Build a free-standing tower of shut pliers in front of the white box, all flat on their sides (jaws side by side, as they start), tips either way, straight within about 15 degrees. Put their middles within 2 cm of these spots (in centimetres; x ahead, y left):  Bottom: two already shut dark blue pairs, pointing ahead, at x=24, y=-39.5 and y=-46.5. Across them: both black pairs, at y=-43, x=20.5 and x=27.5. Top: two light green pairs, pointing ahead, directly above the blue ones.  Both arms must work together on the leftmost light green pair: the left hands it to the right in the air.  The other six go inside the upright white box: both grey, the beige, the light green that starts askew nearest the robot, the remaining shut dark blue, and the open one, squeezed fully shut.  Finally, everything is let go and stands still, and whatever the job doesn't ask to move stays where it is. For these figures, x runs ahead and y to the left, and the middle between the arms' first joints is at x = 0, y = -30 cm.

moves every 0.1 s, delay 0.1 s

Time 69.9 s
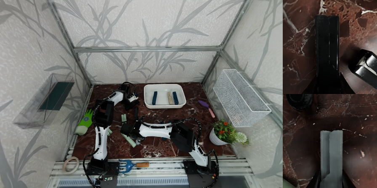C550 R495719335504594534600499491030 L476720397527594519561499421031

R500486500500500500507 L500499499
R500471500
R501458502
R503448504
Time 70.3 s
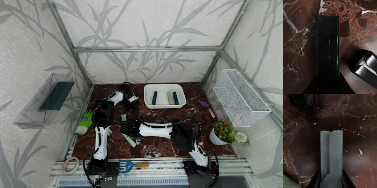C550 R494715335505594533600498491030 L476720397527594519561499421031

R506445504
R515445512
R522447521
R528448528501498502500
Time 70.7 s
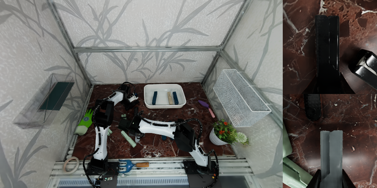C550 R496705337506595532599497490030 L476720397527594519561499421031

R529455532502497502500
R528462532502496502500
R528467532502495502500
R519474521502495502500
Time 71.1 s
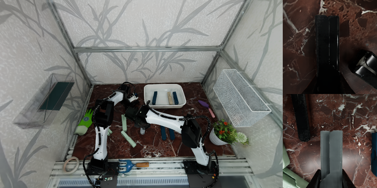C550 R505698349507595531599497489030 L476720397527594519561499421031

R519476521503495503500 L499490498
R522478524503495503500 L499480496
R525479529503495503500 L498470494
R519480524504497503500 L499471496
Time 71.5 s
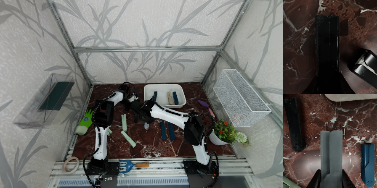C550 R511696355507595530600496491030 L476720396526595518561498421031

R519481525504497503500 L500459498
R519481525504495504500 L501450499503500499500
R522480530504495504500 L502441498504501499500
R519480526504496504500 L502449499504501499500
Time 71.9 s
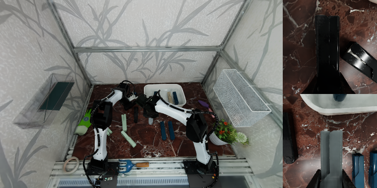C550 R520696365507596529600495492030 L475710394526595516561497421031

R519479527505496504500 L508453492503503499500
R518478528505495504500 L514457485501504499500
R518477532505495504500 L517456481501506500500
R514477528506496504500 L518460485502506499500
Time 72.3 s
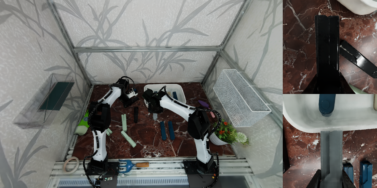C550 R527696372506596528600495493030 L476701391526595516560497420031

R515478530506496504500 L524462483503507499500
R517484529504496502500 L527468480503508499500
R518485533504495502500 L533470475502510499500
R515488528503496502500 L528474481502509499500
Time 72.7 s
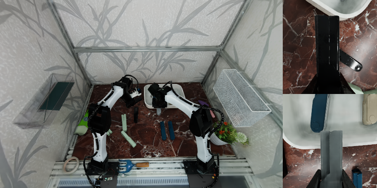C550 R533692381504595530600498493030 L483693385528595514554497416031

R518493527502496501500 L529478481503509499500
R518494528502496500500 L531481481503509499500
R519492532502495501500 L535482477503510499500
R515492526502496501500 L530484480503509499500
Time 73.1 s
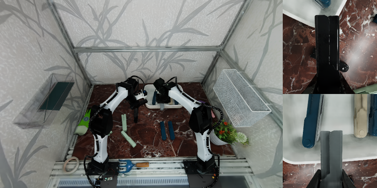C550 R541691391503595531600499494030 L495689377529595510543497410031

R518492526502496501500 L530487480503509499500
R519494527502496500500 L530489480503509499500
R521494532502495500500 L534490476502510499500
R516495525502496500500 L529491480502508499500
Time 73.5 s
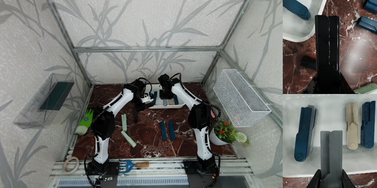C550 R547691399502595531600499495030 L503688371531595508535497406031

R517502522501496500500 L530491479502508499500
R515507520501496500500 L530491480502508499500
R514511523501496501500 L535492478502509499500
R510509520502496501500 L530492482502508499500
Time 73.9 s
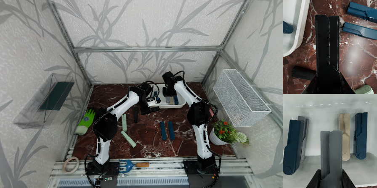C550 R554694406502595530600499496030 L513688363531595505524497403031

R505502514503497501500 L532495484502507499500
R500494510504497501500 L533500485502507499500
R497489509505497502500 L538505484501508499500
R495489508505498502500 L533507487501507500500
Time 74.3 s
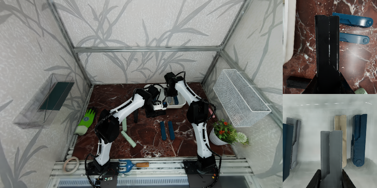C550 R558698409502596529600499497030 L524687355533595502512498401031

R496491507505498501500 L533515491501506500500
R496491507505498501500 L533520494501505499500
R496492506504499501500 L536524496502505499500
R497493504503499501500 L533520498502504498500
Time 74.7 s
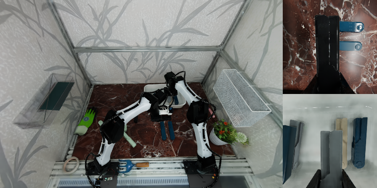C550 R557697410501595531600499498030 L532694349531595497504496400031

R498493502 L528519502503502498500
R498494501 L522517507503500497500
R499494500 L519517510503500497500
R499495500 L516519508502500498500
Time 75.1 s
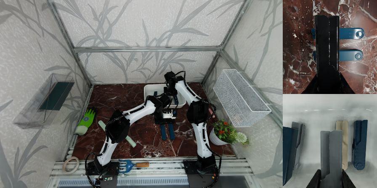C550 R557697411501595532600499499030 L537698348532595497500497400031

R499495499 L514520505
R499495499 L512518503
R499495499 L511517502
R500495499 L510518501
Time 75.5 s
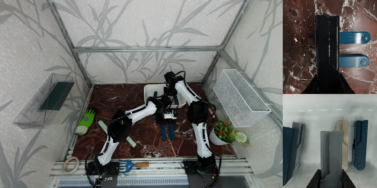C550 R557697411501595532600500499030 L540702350533594498500498400031

R500495500 L509518501
R501495500 L509519501
R501496500 L508516501
R501496500 L507513501
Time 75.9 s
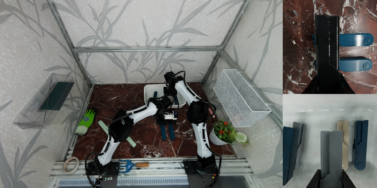C550 R557696411501595532600500499030 L541705350534594498499498400031

R501497500 L505511501
L505510501
L504510500
L504510500
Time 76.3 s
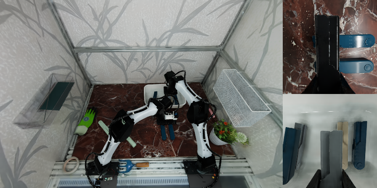C550 R557695411500595533600500499030 L542705350534594498499498400031

L503509500
L502506501
L501502501
hold
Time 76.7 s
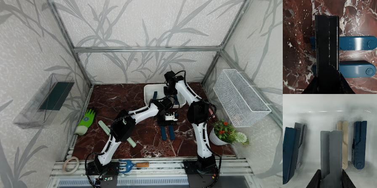C550 R557695411500595532600500499030 L542708350533594498500498400031

hold
hold
hold
hold
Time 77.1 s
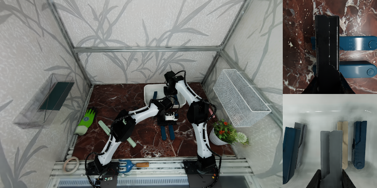C550 R557695411500595532600500499030 L542708350533594498500498400031

R493511509 L500503500
R486521518 L500506500
R487523517 L500506500
R488549508495500498500 L499507500
R492565500491501497500 L500508500
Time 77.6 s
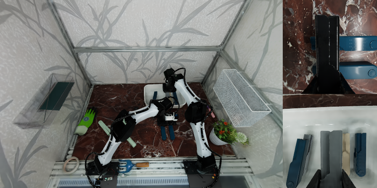C550 R554693417498592538600502500030 L542709350533594499500498400031

R494558500493501498500 L500508500
R496558502495501498500 L500509500
R497558500496501498500 L500509500
R497554501497501499500 L499510500
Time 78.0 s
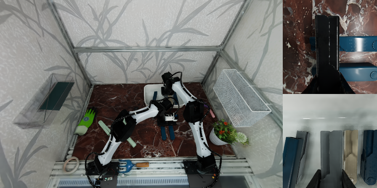C550 R553705416499594534600501500030 L543710350533594499500498400031

R497548501 L499510500
R497536503 L500507500
R497530501 L500505500
R497525500498501499515 L500503500500501500523
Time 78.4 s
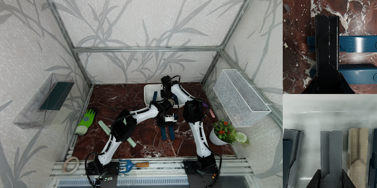C550 R553711417499594534600501500030 L542712350533594499500498400031

R498525498497501499515 L499503500500501500523
R499526496496501498509 L499503500500501501514
R499526495496501498500 L498503499
R500526495496501498500 L498503499
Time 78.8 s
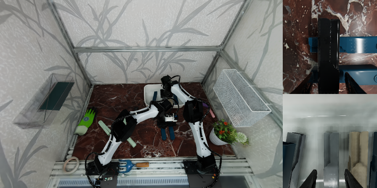C550 R552711418499593536600501500044 L543712350534594499500499400054

R501522494496501498500 L498503499
R502504495497501499500 L498488499
R503484496 L498473499
R503466494 L493451500500498500500
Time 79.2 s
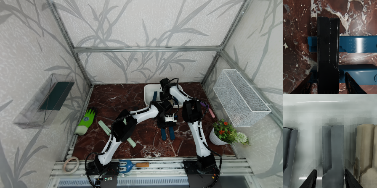C550 R552718416500595531600500499044 L542712350533595498500498400054

R503452493 L489433501501495499500
R499443491503500500509 L474438499501490499500
R495438489505500501509 L461443499502486498500
R493435487506500501505 L454450499502482497500
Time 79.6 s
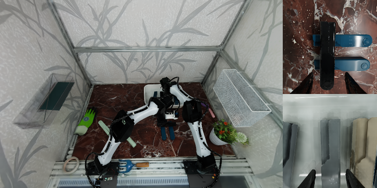C550 R552714413501596528600499499051 L540701349532595499503498400054

R494443491506500501500 L464465502502485498500
R492449488505500501500 L465476504502484498500
R489454485505501501500 L463484503502483498500
R486454482505501501500 L457484502502481498500
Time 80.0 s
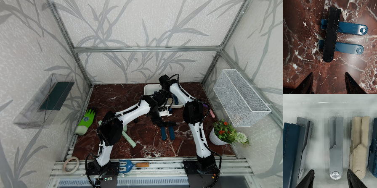C550 R549705410501595530600499500053 L528694349531595504516498401054

R481454479506501501500 L456477507504479496500
R478457478507501501500 L458475510506479494500
R480463478506501501500 L460478508506480494500
R479468479506501501500 L459482507505479495500
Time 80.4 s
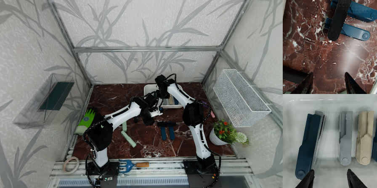C550 R540698403501595532600499501053 L511692348529595509536498407054

R479470481507502501500 L459483507505479495500
R479471483507502501500 L459484507505479496500
R478471483508502502500 L458484507506479496500
R477471484508502502500 L457484507506479496500
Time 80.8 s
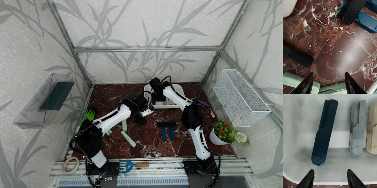C550 R532697397502594533600497502053 L499692348527595515551499414054

R479471484508503502500 L457485506506480496500
R477471485509503503500 L457485506506480496500
R477472484508503503500 L456486505505480497500
R478472484508503503500 L457487504505481497500
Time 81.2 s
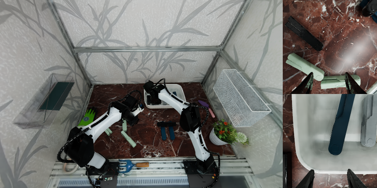C550 R523697391502593536600497502053 L485691349524594522567500426054

R478472485508503503500 L456488504505480497500
R477473485508503503500 L455489502505480498500
R478473486508503502500 L456489502505481498500
R477475486508502502500 L456489501504481498500
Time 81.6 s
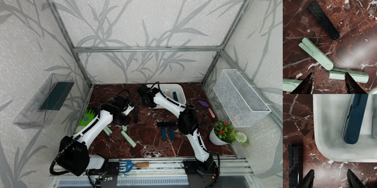C550 R513697384502592538600497502053 L471690350520594529580501440054

R476478487508502502500 L455490500504481498500
R478482488507503502500 L456491499503481498500
R477489490506503502500 L455491497503482498500
R477496491506503501500 L456491497503482498500
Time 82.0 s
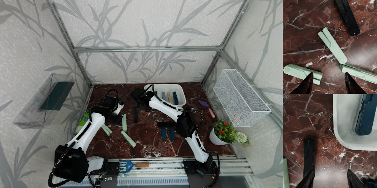C550 R504694379500590543600499502053 L457689351515593534591501458054

R478503491504503500500 L457492496503483498500
R479509494504503499500 L459494496503484498500
R480510497504502500500 L460495495503484498500
R484509500504502500500 L463495496503486498500
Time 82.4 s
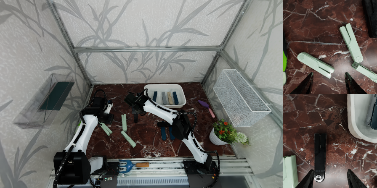C550 R494699374501589545600498502053 L440689351507593537598501480054

R489504502504502500500 L474494497503491499500
R491502506505502501500 L481497499504493499500
R493500508505502501500 L486501499504495499500
R494501508504502501500 L486503500504495499500
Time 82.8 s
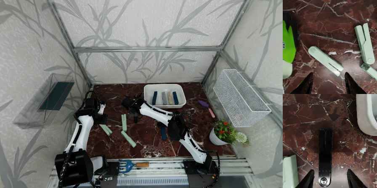C550 R491704373502589546600498501053 L432690350504593537599500490054

R495502508503502501500 L486500502505495500500
R496501506503501501500 L489498505506496500500
R496498506503501501500 L490497505506497500500
R496496506503500501500 L491497504505497500500
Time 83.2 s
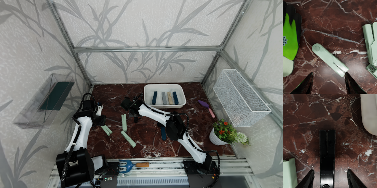C550 R490707374502589546600498500053 L428693349502593537600499495054

R497498505503500500500 L491497504505497500500
R497499505503500500500 L491498504505497500500
R497497505503500500500 L492498504504498500500
R498495504503501500500 L495496504504499500500
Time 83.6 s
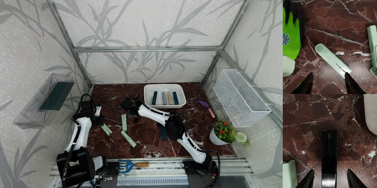C550 R489709375501589546600498500053 L426694349501592538600499499054

R499494504 L497495504504500500500
R499492504503501501500 L498494504504500500500
R499490505503500501500 L498494503504500500500
R499490505503500501500 L498495503504500500500
